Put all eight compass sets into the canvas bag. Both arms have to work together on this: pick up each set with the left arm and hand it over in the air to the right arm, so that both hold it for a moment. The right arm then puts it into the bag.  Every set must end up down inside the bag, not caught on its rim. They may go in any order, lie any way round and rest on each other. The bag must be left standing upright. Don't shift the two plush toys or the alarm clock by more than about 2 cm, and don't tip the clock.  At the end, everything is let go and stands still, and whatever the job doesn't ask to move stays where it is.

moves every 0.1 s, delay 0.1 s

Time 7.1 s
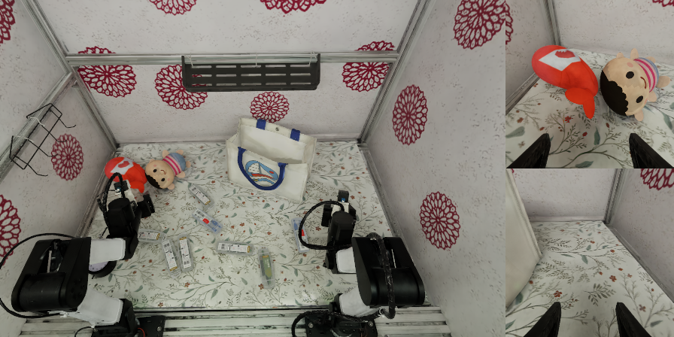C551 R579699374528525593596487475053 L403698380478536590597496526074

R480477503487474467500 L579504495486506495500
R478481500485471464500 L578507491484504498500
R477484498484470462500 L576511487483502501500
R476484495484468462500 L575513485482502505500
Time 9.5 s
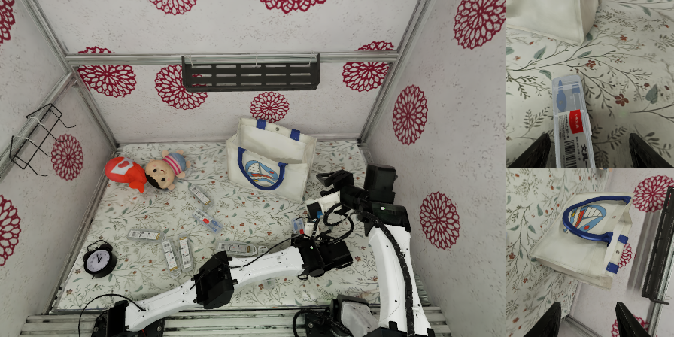C551 R552657363451551571473414543053 L550716350506565576600498493074

L493502501503498504500
L493502501503498504500
L493503501503498505500
L494504501503499504500
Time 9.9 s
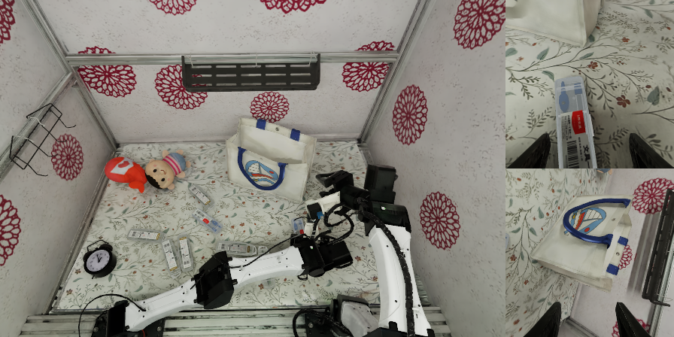C551 R552657363450551570474414544053 L549715350505564577600498495074

L496504500502499503500
L497502499
L501495499
L502495500
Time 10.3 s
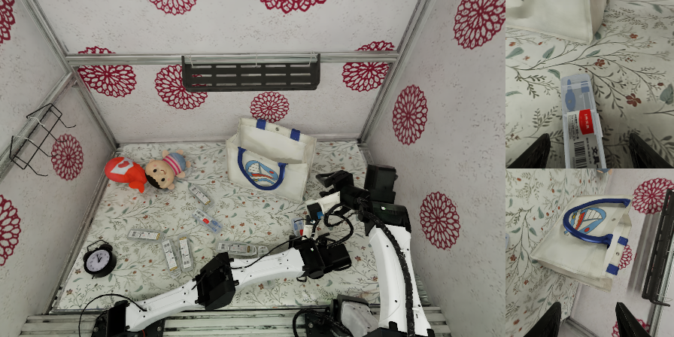C551 R552657363450551570474414544053 L548717350502563578600503496074

L502496500
L501497501
hold
hold
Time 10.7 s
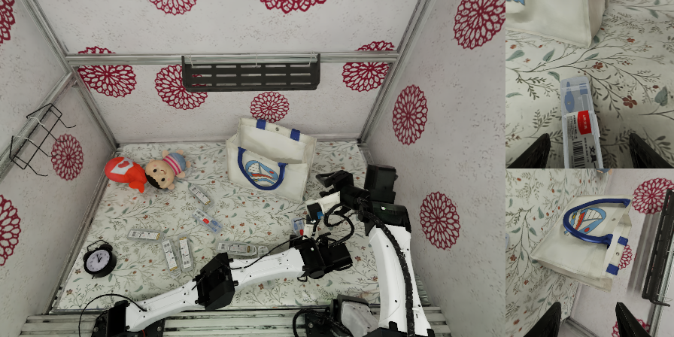C551 R552657363450551570474414544053 L548716350502562578600502496074

hold
L499502499499501500500
L498502498
L497500494499503500500
L501487491500504496500
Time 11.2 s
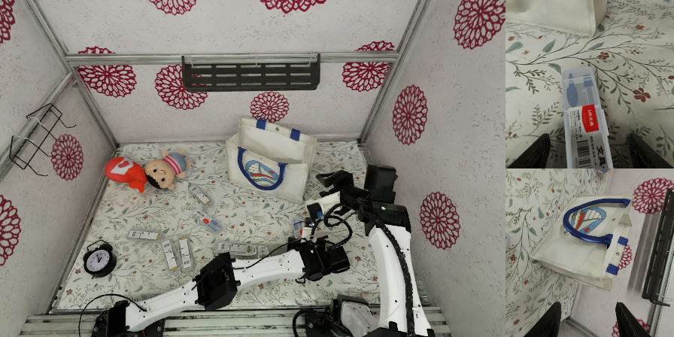C551 R552657363450551570474414544053 L546721350500563578600506496074

L503489491500505495500
L507494492500505495500
L510498495500504495500
L509501496499504496500
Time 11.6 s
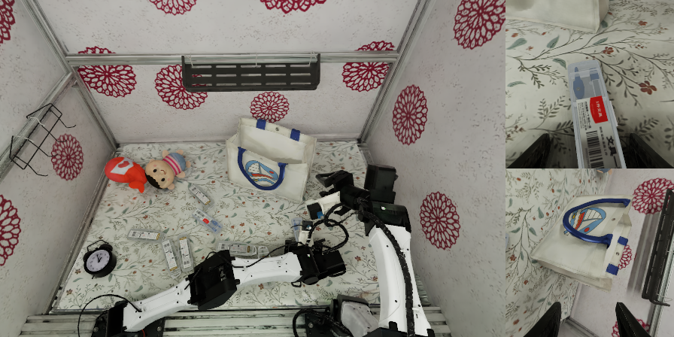C551 R552657363450551570474414544053 L545722348502562579600505494074

L506501496498503498500
L504500496497503499500
L503500495497503500500
L503500496497503500500
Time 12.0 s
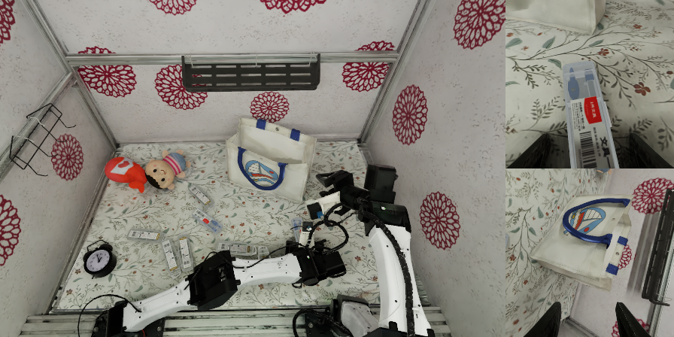C551 R552657363450551570474414544053 L546722348503561580600502494074

L503500496497503500500
L503500496497503500500
L502500496497503500500
L502500496497503500500
L501500496497502501460
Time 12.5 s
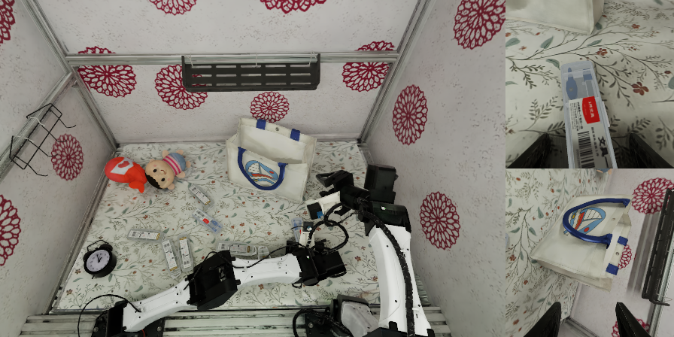C551 R552657363450551570474414544053 L546722348505561579600501493074

L501500497498502501460
L499499498499501501460
L498499500500500501461
L498499500500499501461
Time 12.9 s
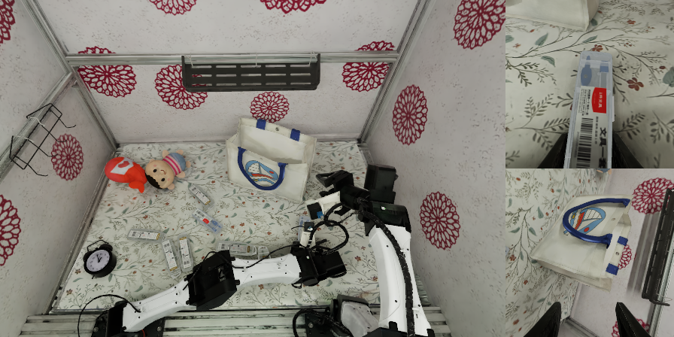C551 R552657363450551570474414544053 L547722347507562578600501491039

L498499500500499501461
hold
hold
L500488501
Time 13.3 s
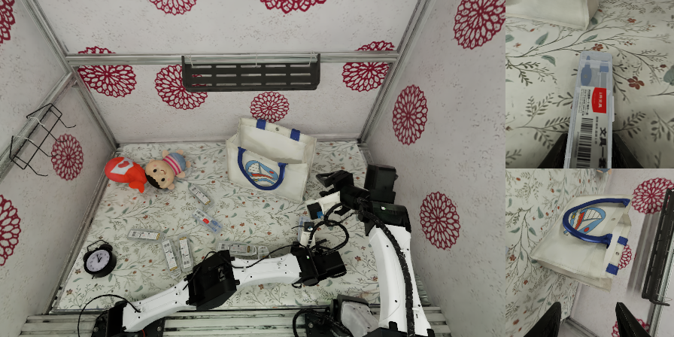C551 R552657363450551570474414544053 L547722347506563577600502491039

L501478502
L489463496498504502490
L478449491496509505490
L465448486493516506490
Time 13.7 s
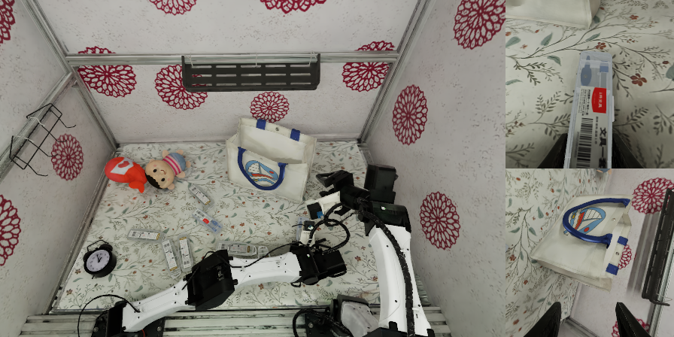C551 R552657363450551570474414544053 L543720345504567575599508488039

L465448487492519503490
L464459490489524497490
L466470495486527492490
L464473505483532485490
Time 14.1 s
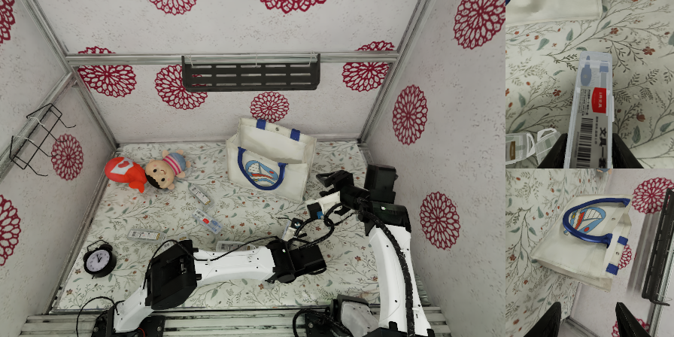C551 R552657363450551570474414544053 L527707337511577563594513467039

L468466512481536477490
L477457516484539468490
L485452517488541463490
R492502498 L490451515494543459490
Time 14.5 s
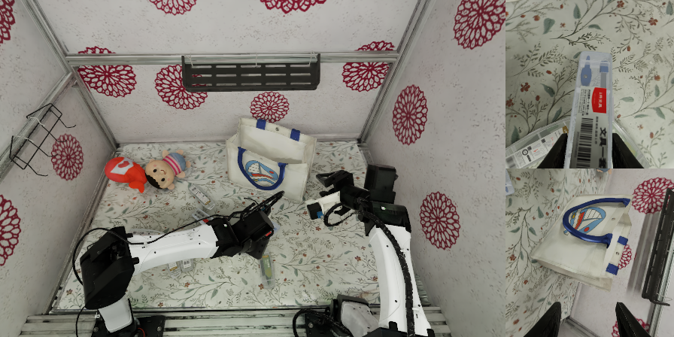C551 R552657363450551570474414544053 L507701341537586536582489444039

R484504497499499499500 L491452514498543458490
R465509492498497499500 L489450513504543455490
R450515488497496498500 L488446512509541453490
R439522480497493500500 L490447508513537456490
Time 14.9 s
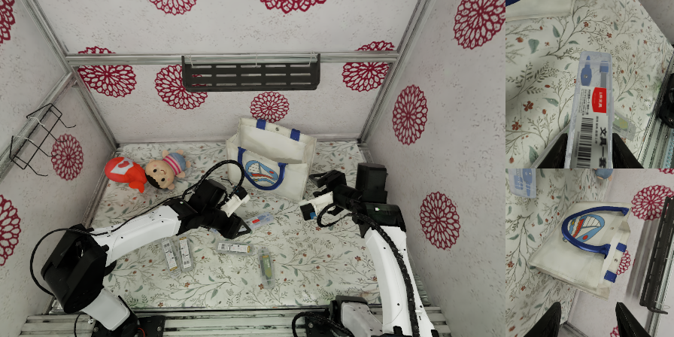C551 R544658362448552568471414543053 L496693348572569511553457427039

R438525476498493501500 L492449504516532459490
R449525477499493503500 L499461499515524469490
R458522479501493504500 L502475497512518478490
R476514489502496504500 L503485498508512486490
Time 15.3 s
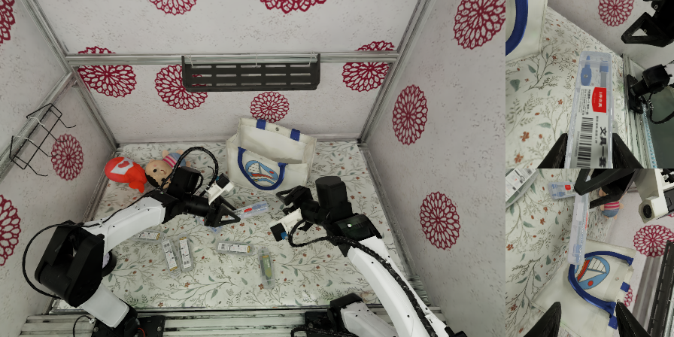C551 R522666352438554557464416541053 L492681351591542496519452415039

R487507495502498503500 L503490501506507490490
R495500499502500502500 L502493504506504492490
R497500499 L502493506506503493490
R499502498 L501495506505502494490
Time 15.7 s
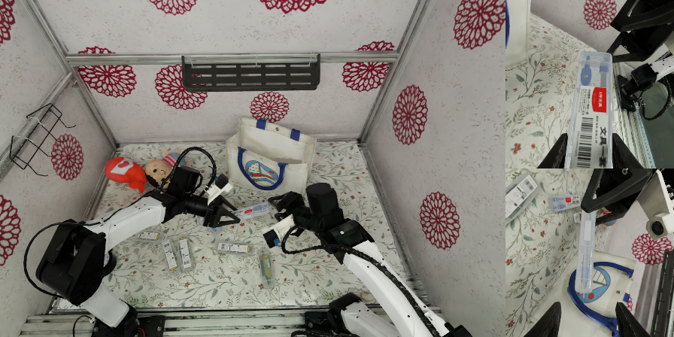C551 R518668350435552556465415539053 L493680349593537491510452413039

R499503498 L501496506505502495490
R500503498 L500497505504501496490
R500503498 L501497503503501497490
R500503498 L501498502502501498490
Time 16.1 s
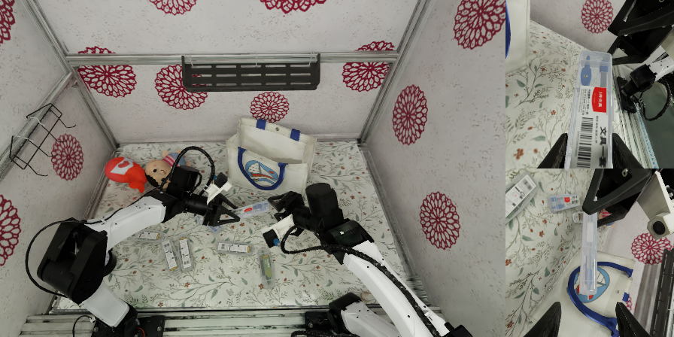C551 R518668350435551556466414539053 L493679350594534491508454411039

R499503498 L501499501
R499502499
hold
hold
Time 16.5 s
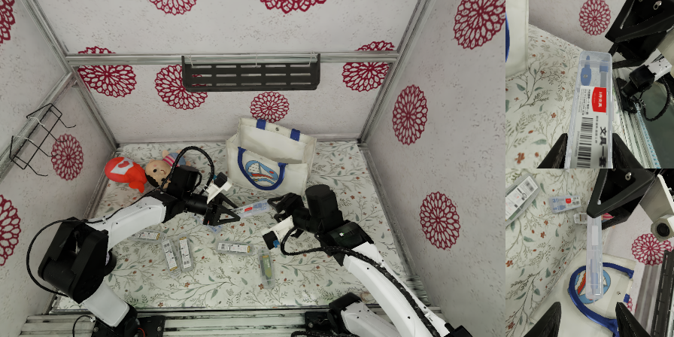C551 R518669349435551556466414539053 L493679351594532490506456411039

hold
R494504506501502500500
R488508511501504499500
R481514518501504499500
R480517525501504499500
